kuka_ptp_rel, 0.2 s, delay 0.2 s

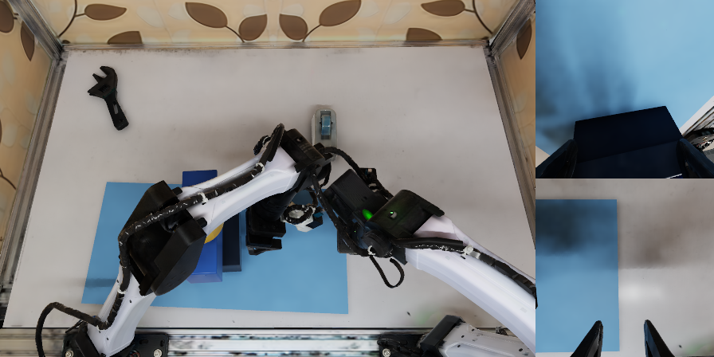R joints 41 77 55 -59 10 43, 202 -162 103, 22 -2 -97, -4 -100 1, 34. L joints -51 131 109 -91 -2 37, 228 39 62, -21 33 -92, -98 -7 20, 85. Camera -2 -1 857, 40 1 -92, 0 -100 -1

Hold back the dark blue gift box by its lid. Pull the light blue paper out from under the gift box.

R: PTP_REL {A1 -0.27, A2 2.85, A3 -1.94, A4 2.35, A5 -2.28, A6 0.05}
R: GRIP(34.1)
L: PTP_REL {A1 -0.07, A2 0.49, A3 -1.57, A4 1.02, A5 -0.83, A6 -0.30}
L: GRIP(83.7)
